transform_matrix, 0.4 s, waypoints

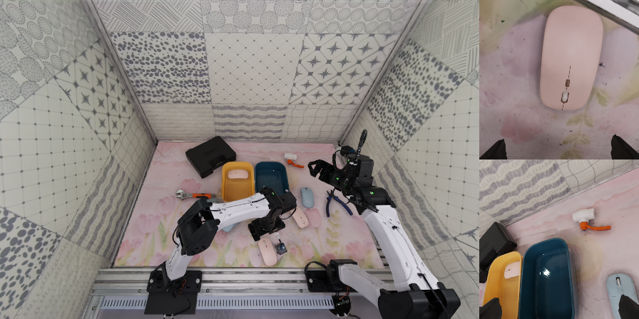R 340 -257 273, 81 22 -55, -8 -88 -47, 93. L 154 -49 82, -11 -5 -99, -41 91 0, 83. Camera -109 63 883, 63 -1 -78, 0 -100 1
right matrix: 0.587 -0.082 0.805 0.340 -0.426 -0.877 0.221 -0.257 0.688 -0.473 -0.550 0.273; gripper: 0.093
left matrix: -0.907 -0.406 -0.106 0.154 -0.404 0.914 -0.046 -0.049 0.116 0.001 -0.993 0.082; gripper: 0.083

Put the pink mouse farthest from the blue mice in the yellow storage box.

right matrix: 0.587 -0.082 0.806 0.340 -0.426 -0.877 0.221 -0.257 0.689 -0.473 -0.549 0.273
left matrix: -0.946 -0.288 -0.147 0.126 -0.286 0.958 -0.034 -0.052 0.151 0.010 -0.989 0.072; gripper: 0.084
